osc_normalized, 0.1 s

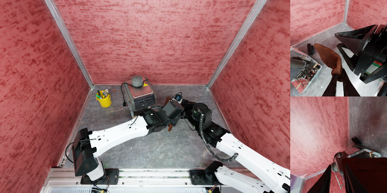R 342 -155 270, 93 20 -30, -33 13 -94, 28. L 280 -102 259, 63 -49 -61, -61 -79 0, 10. Camera -53 59 798, 64 0 -77, 0 -100 1

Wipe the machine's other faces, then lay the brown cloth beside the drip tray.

[0.016, 0.033, 0.030, -0.051, -0.023, 0.088, 0.41, 0.001, 0.071, -0.015, 0.047, 0.043, -0.092, 1.00]
